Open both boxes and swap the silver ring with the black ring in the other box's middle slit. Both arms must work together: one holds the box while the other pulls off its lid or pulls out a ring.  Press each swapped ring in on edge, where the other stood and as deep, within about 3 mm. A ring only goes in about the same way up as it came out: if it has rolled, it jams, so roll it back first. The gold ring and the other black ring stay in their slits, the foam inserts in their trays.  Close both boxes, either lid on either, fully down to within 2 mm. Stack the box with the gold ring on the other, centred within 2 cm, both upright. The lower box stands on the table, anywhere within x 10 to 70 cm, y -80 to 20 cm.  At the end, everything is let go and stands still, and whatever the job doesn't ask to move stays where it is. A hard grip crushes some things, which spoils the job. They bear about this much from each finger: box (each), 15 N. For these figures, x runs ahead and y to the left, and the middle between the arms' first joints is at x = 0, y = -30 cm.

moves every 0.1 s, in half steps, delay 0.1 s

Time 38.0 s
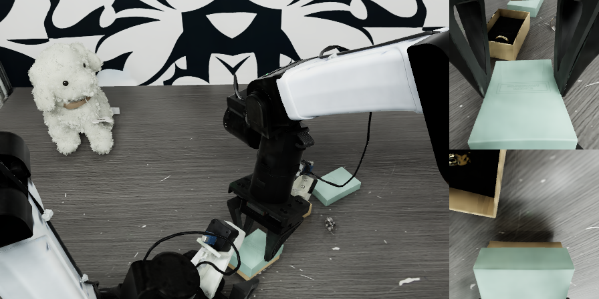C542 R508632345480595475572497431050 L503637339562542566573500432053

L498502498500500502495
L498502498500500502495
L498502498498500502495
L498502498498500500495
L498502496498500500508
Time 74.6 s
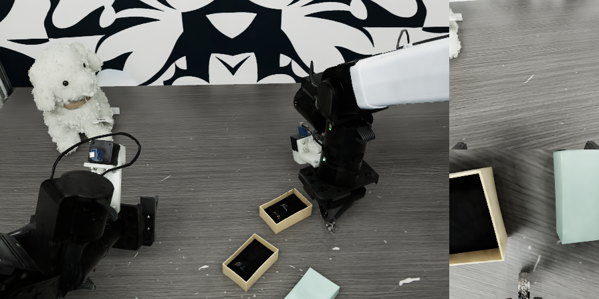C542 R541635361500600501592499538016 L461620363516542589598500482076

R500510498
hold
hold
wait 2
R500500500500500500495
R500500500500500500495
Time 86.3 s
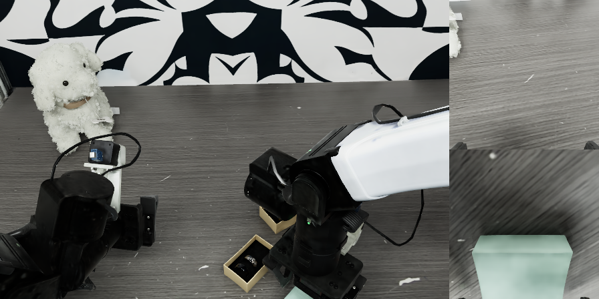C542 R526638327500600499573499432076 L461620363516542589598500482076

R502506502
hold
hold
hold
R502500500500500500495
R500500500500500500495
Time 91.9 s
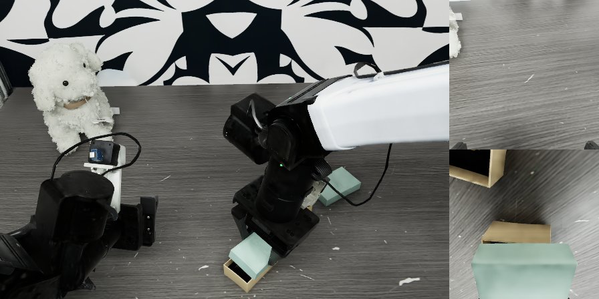C542 R510630342479598502569516430050 L461620363516542589598500482076

R500512502
R502510502
R502508500
R502506500
R502504500
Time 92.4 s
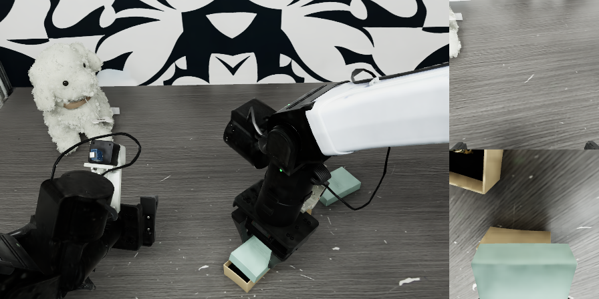C542 R510632342479598502569516430050 L461620363516542589598500482076

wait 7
R496500504
R492498508
R491498511
R487494515
R485492517
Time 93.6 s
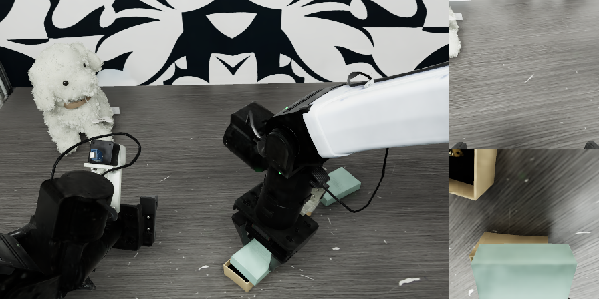C542 R510633342480598501569515429050 L461620363516542589598500482076

R487492515
R489492511
R492492508
R492492508
R492490508
R492492508
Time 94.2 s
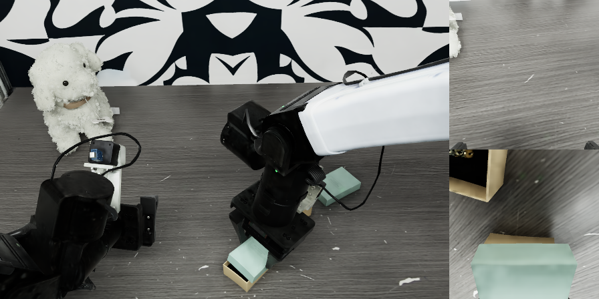C542 R509633343480598502569515429050 L461620363516542589598500482076

R492492506
R494492504
R496494502
R498496500
hold
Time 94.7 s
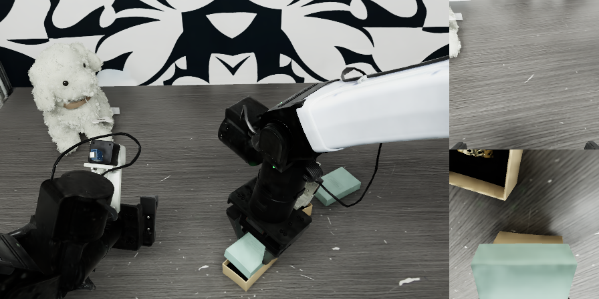C542 R508632345479598503569517430050 L461620363516542589598500482076

hold
R494498492
R487500487500498500500
R487500485
R487500485
R491500488
R494502492
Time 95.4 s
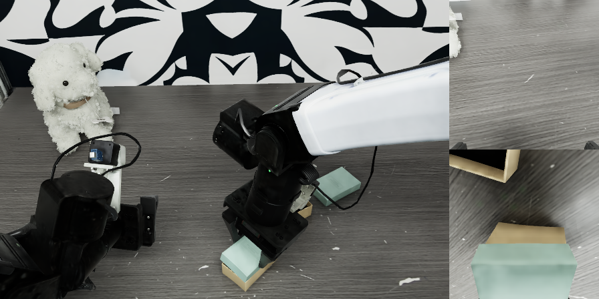C542 R506632343479598502570516430050 L461620363516542589598500482076

R496504494
R498506496
R498510496
R498512496
R498518496500498492500
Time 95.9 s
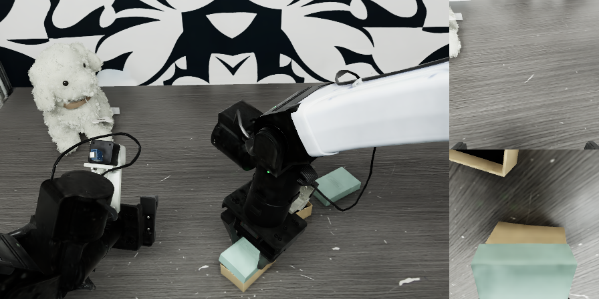C542 R506632343479598502569516430050 L461620363516542589598500482076

R498522496497498484500
R498524496497498476500
R500520496497498472500
R506522492496498468500
R512526491496500464500
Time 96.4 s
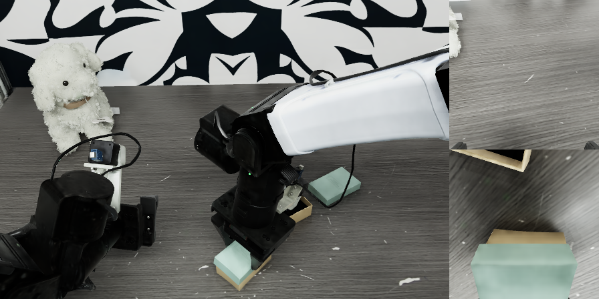C542 R504635343487599501572510431050 L461620363516542589598500482076

R516518491497500472500
R518514491497502480500
R518508491497502488500
R518508491497502490500
R514508491498500492500
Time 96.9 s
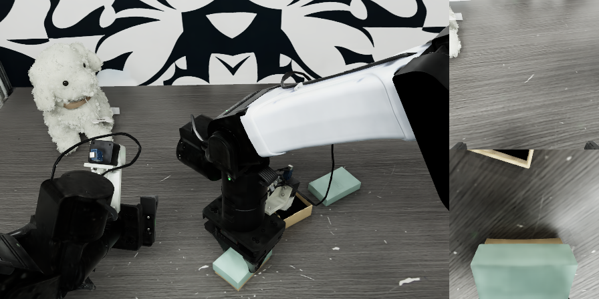C542 R503637343497600500572502431050 L461620363516542589598500482076

R514508491500500492500
R512506493500500492500
R510506493498500494500
R510506493
R508506494
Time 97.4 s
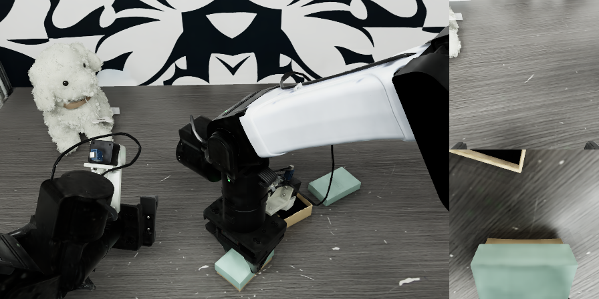C542 R504637343499600500572501431050 L461620363516542589598500482076

R508506494
R508506494
R508506494
R508506494
R506506494
R506504494
R506504496
R506504496498500496538
R506502496498500498538
R498478500502500502522
R485446511506500508500
R479430515509500510500
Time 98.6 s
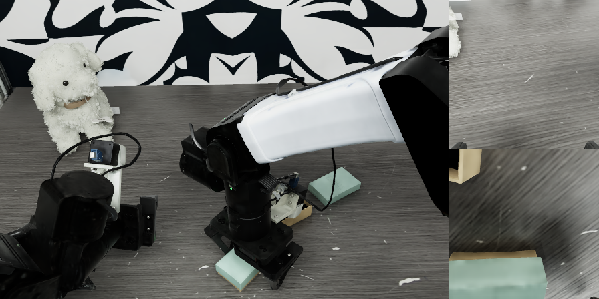C542 R508639340506600495572492431088 L461620363516542589598500482076

R475418519511500513500
R475420519511500513500
R479422517511500513500
R483426521511502513500
R489430525511502513500
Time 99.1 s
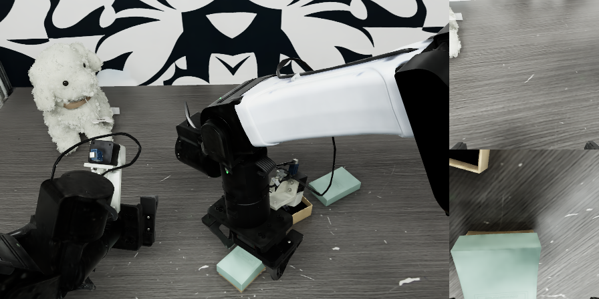C542 R508633340507600494572491431088 L461620363516542589598500482076

R521438557511508513500
R549444590513514515500
R578448618513520515500
R589448632515522515500
R589450632515518513500
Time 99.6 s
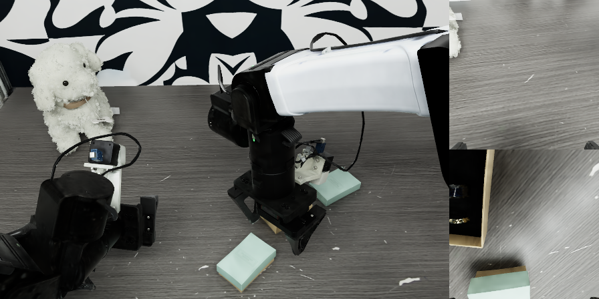C542 R519629351506599492564490424088 L461620363516542589598500482076

R587456632515516511500
R584468622513512509500
R582478612508510506500
R565484593508508506500
R550488579510506505500
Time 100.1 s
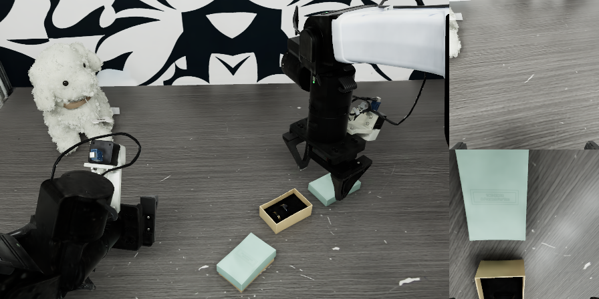C542 R539625373503600494551494414088 L461620363516542589598500482076

R527496553510502505500
R508500536510498505500
R496494530512496505500
R493490528514498505500
R493488528514498505500
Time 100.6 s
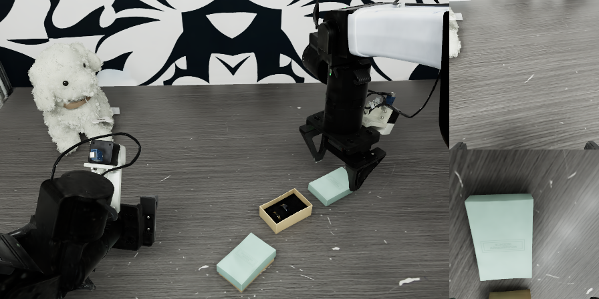C542 R545627378503600493549492413088 L461620363516542589598500482076

R493488528512498505500
R491488528512498505500
R493486528512498505500
R493486526512500505500
R493488522510500505500
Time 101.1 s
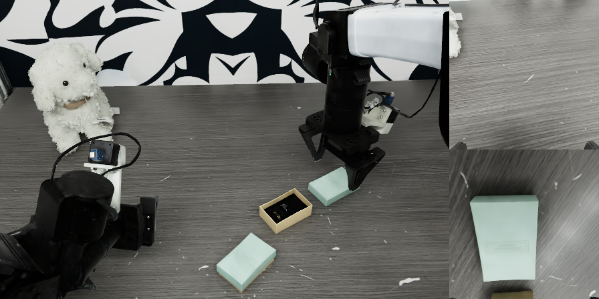C542 R545627379502600494550494414088 L461620363516542589598500482076

R493488518508500506500
R495490510506500504500
R496492504
R498494500
R498494498
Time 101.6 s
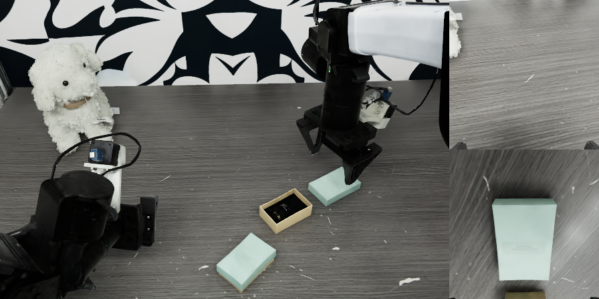C542 R544626381501600499550498414088 L461620363516542589598500482076

R498494498
R500494498
R500494498
R500494498
R500494498
R500494498
R502496498
R502496498
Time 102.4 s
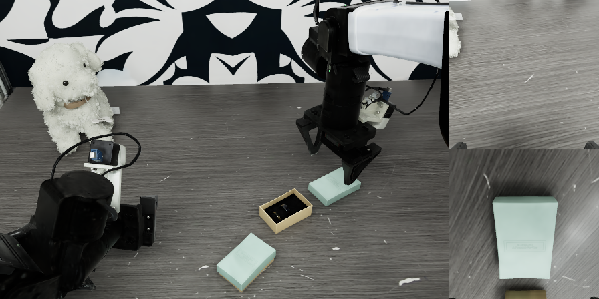C542 R544626381500600498550498414088 L461620363516542589598500482076

hold
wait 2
R502504498
R502504498
R510526503498500500495
R520548509498500500495
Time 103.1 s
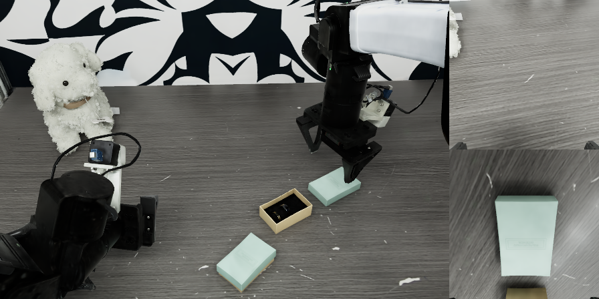C542 R544625382500600499550499414087 L461620363516542589598500482076

R523570511498500500495
R519586513500500500495
R507580512500498500495
R499572510498498500495
R499554510498498500495
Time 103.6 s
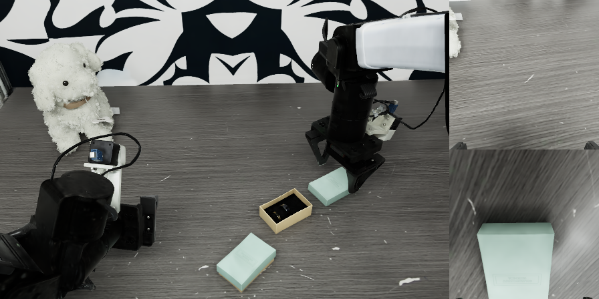C542 R547634382500600499549500413078 L461620363516542589598500482076

R498542508498498500495
R500536502496498498495
R500534498494498498495
R502534496494500498495
R502534496494500498495
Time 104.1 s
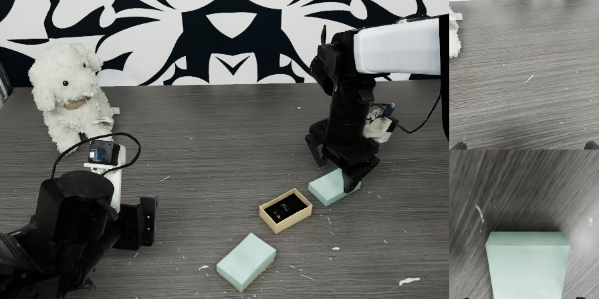C542 R547636383499600501550501413069 L461620363516542589598500482076

R502530496494500498495
R502518498496500498495
R500506500498500500495
R500498502500500500495
R500498502502500500495
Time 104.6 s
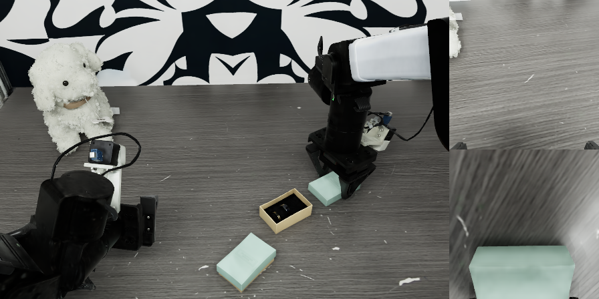C542 R547640383500600498550498413061 L461620363516542589598500482076

R500498502502500500495
R500498502500500500495
R500498500500500500495
R500498498500500500495
R500498498500500500495
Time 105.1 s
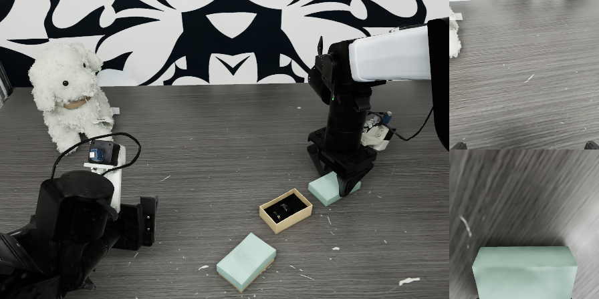C542 R547640383500600499550499413052 L461620363516542589598500482076

hold
hold
R500476498
R500454498
R500436498
R500420504
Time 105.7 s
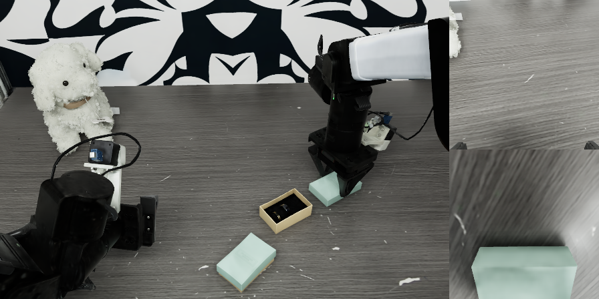C542 R547639382501600497550497413050 L461620363516542589598500482076

R500424504
R500428500
R500434498
R500438498
R481442487508500506500
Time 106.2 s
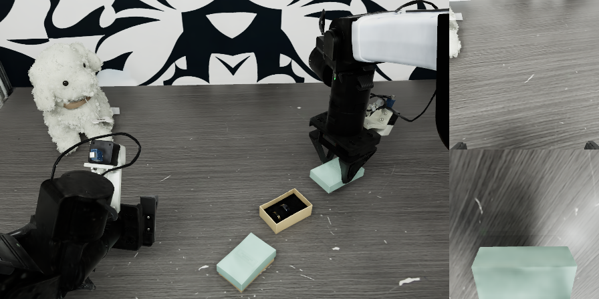C542 R547631383501600496550496413050 L461620363516542589598500482076

R465444476511500511500
R431448450515500521500
R398454431518502529500
R386464432520502533500
R389468448522506535500
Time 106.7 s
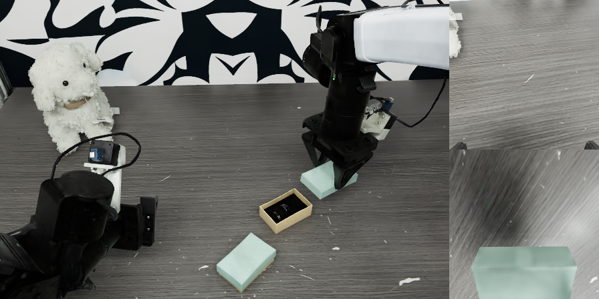C542 R539625372494600499552502415050 L461620363516542589598500482076

R423494480519508527500
R452520499515510519500
R473526513511508513500
R481520517511506509500
R481504517508504508500
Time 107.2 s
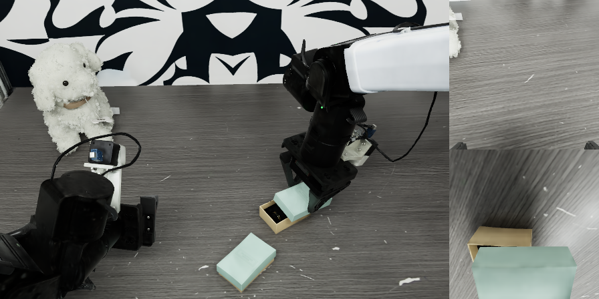C542 R529628365484599504550512414050 L461620363516542589598500482076

R485498515506504506500
R486498509504502506500
R488498507
R488498505
R490498503
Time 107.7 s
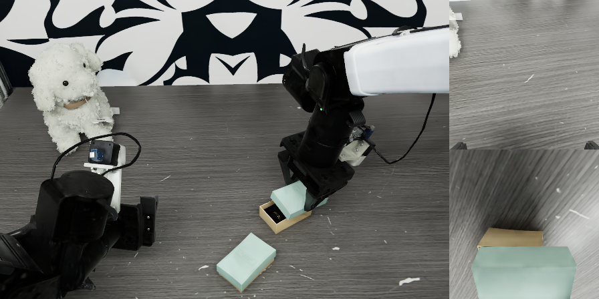C542 R528629367482598507549515414050 L461620363516542589598500482076

R492500502
R494500500
R496500498
hold
hold
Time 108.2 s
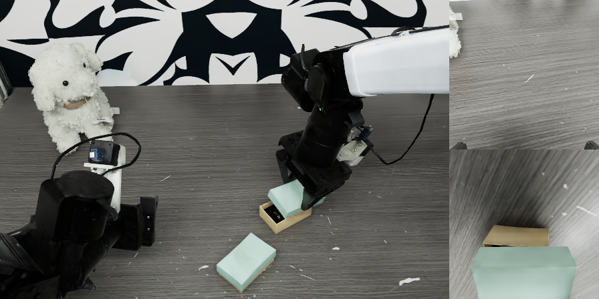C542 R527629367480598507548516414050 L461620363516542589598500482076

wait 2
R500504500
R498510500
R496516500500498498500
R496512502
R498514502
R502518502
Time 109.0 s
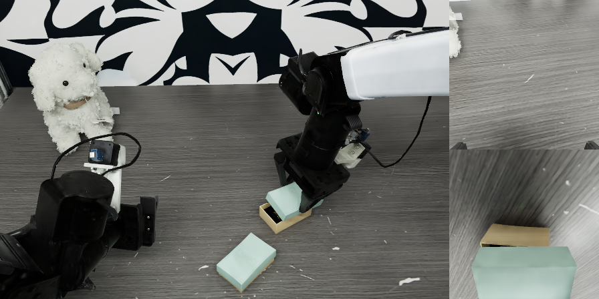C542 R526630367480598507549516414050 L461620363516542589598500482076

R502518502
R502516502
R502512502
R502510502
R502508500
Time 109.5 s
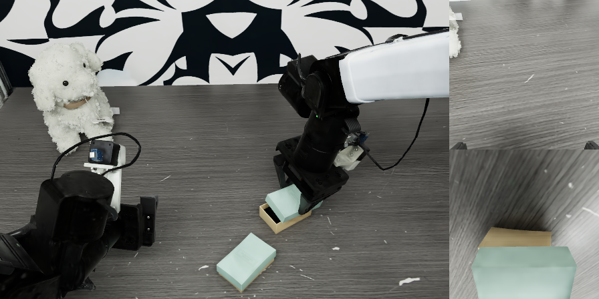C542 R526631367480598508549517414050 L461620363516542589598500482076

R504508500
R504504500
hold
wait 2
R498500506
R495500510
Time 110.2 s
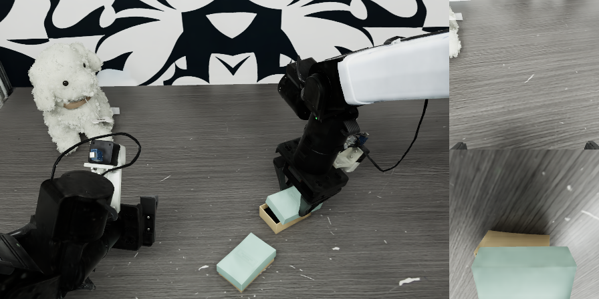C542 R526632367481598507549516414050 L461620363516542589598500482076

R493498514
R491492518
R489490521
R491490517
R493490512
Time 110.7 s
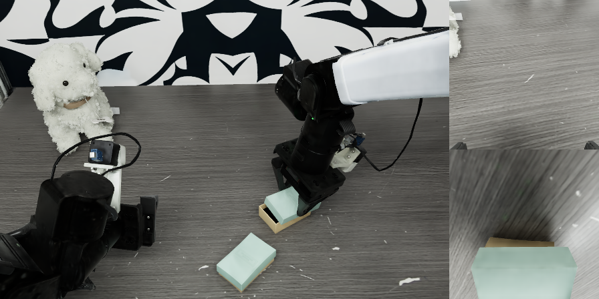C542 R525634369481598506549515414050 L461620363516542589598500482076

R494488508
R494488508
R494488508
R494488508
R494490508
R496494504
hold
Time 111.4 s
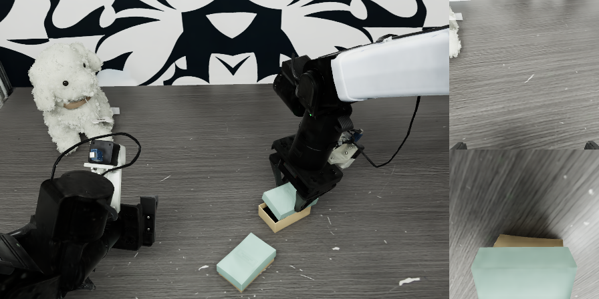C542 R525632370481598508549516414050 L461620363516542589598500482076

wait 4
R494500494
R485500489500498500500
R483500489
R485500489
R494502494
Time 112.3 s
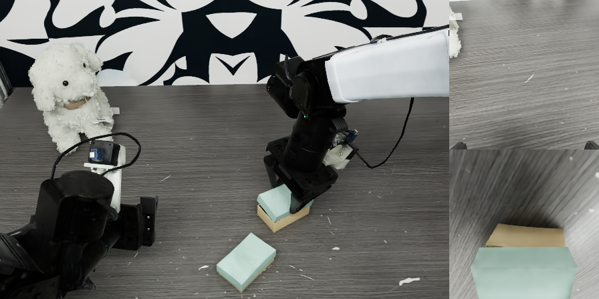C542 R522632369481598507550516415050 L461620363516542589598500482076

R498502498
R500504500
R500508500
R500510500
R500514498
R500518498498500492500
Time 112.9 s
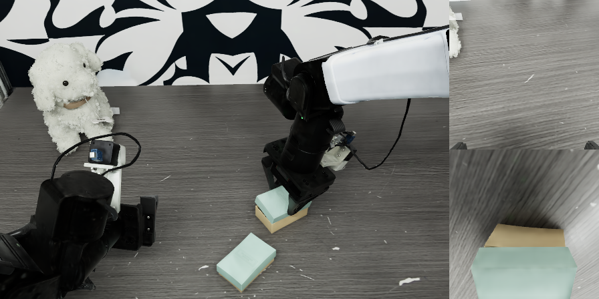C542 R521633368481598507550516415050 L461620363516542589598500482076

R500520498495500486500
R500522498493498478500
R500518500491500474500
R504522496489500473500
R510522495486502471500
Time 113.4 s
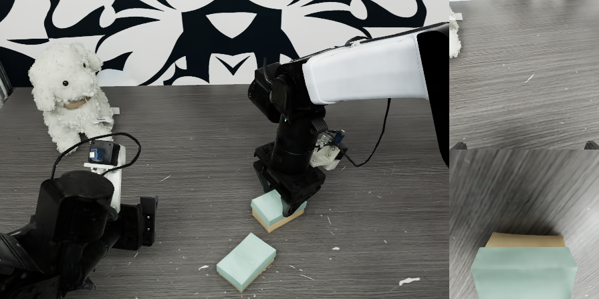C542 R520635369490599504552509415050 L461620363516542589598500482076

R514514491491502478500
R515510489493502484500
R515506487495502490500
R515506487494502492500
R515506489496502494500
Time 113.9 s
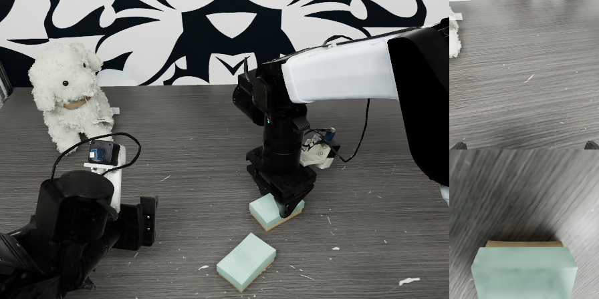C542 R519637370498600501553502415050 L461620363516542589598500482076

R513508489496500494500
R512506491496500494500
R512506491496500496500
R510506493
R508506494
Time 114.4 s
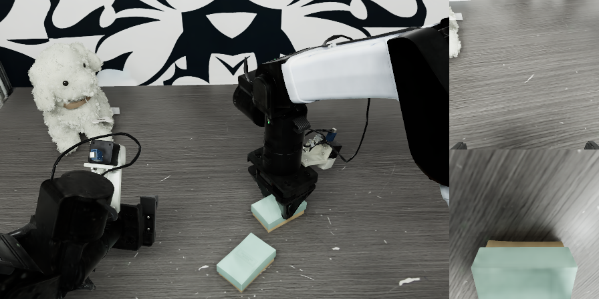C542 R520637369500600500552500415050 L461620363516542589598500482076

R506506496
R504506496
R504506496
R504506496
R504506496
R502506496
R502480496
R502454496
R502432496
R496410502
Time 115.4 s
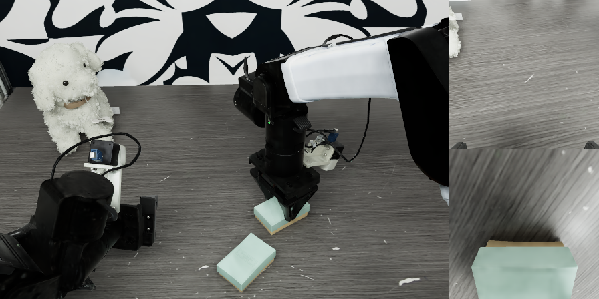C542 R521636367502600497552496415050 L461620363516542589598500482076

R489410513506500504500
R489418513508500506500
R491428511508500506500
R490432509508500508500
R473434489510494507500
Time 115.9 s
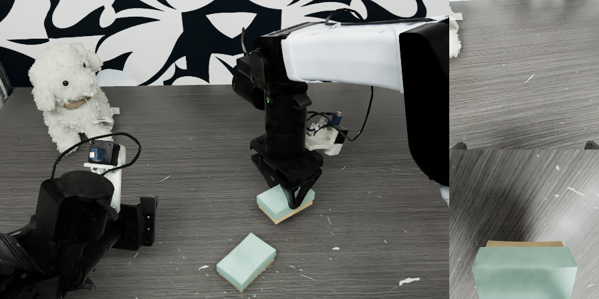C542 R522628366505600494552492415050 L461620363516542589598500482076

R456438468513488509500
R426442428513478511500
R404444397513472511500
R398448391513472513500
R401454401513474515500
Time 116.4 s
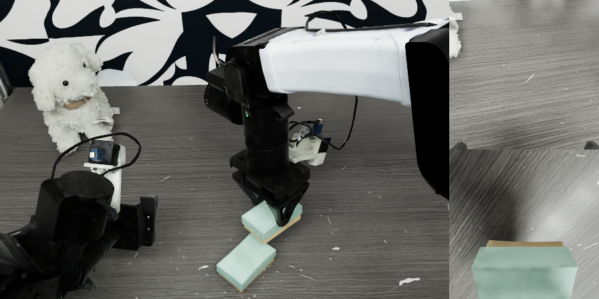C542 R513624352508599493564490424050 L461620363516542589598500482076

R424474434513484515500
R442490459513492515500
R459496488513500517500
R468494508513504517500
R471482518513504519500
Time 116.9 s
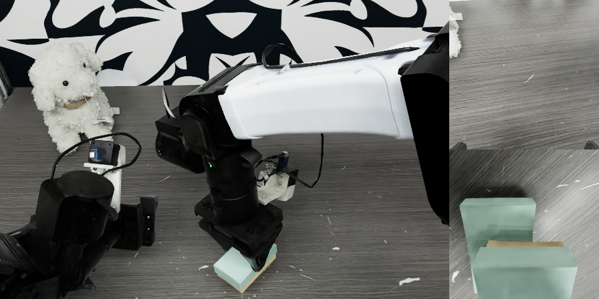C542 R504628337510599494572488432050 L461620363516542589598500482076

R469472520513502519500
R473468517511502517500
R475466515511502517500
R477466513511502515500
R477466513511502515500
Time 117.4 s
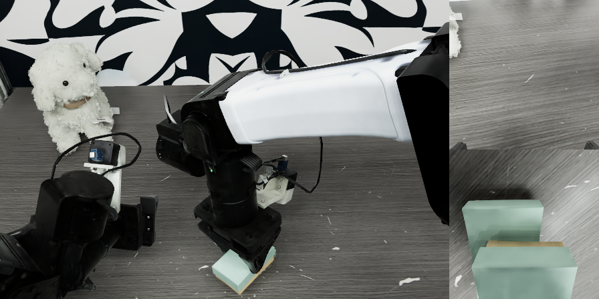C542 R504629338508600495572491432050 L461620363516542589598500482076

R479468511509502514500
R482474509507502512500
R486484507504500508500
R488492505
R492496502
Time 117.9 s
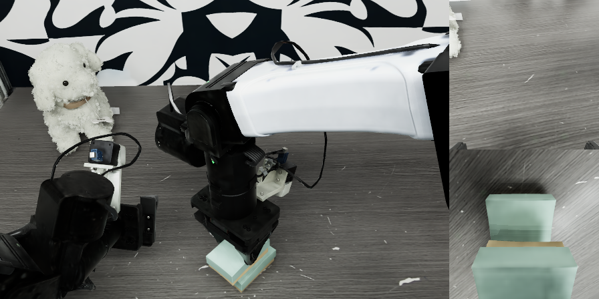C542 R502625339503600499572497431050 L461620363516542589598500482076

R494496500
hold
hold
hold
hold
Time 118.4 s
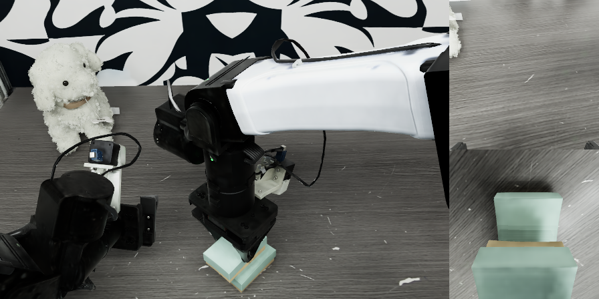C542 R501625340502600500572499431050 L461620363516542589598500482076

hold
R510502505
R519504515
R525506521
R529510521
R527516517
R525522511
R518526505
R516528503
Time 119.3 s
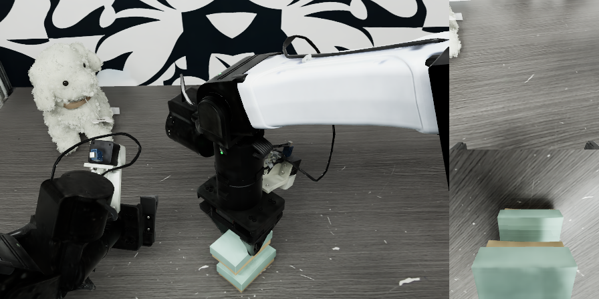C542 R503625343500600500572500430050 L461620363516542589598500482076

R514526501
R514528501
R512530501
R514530501
R514526501
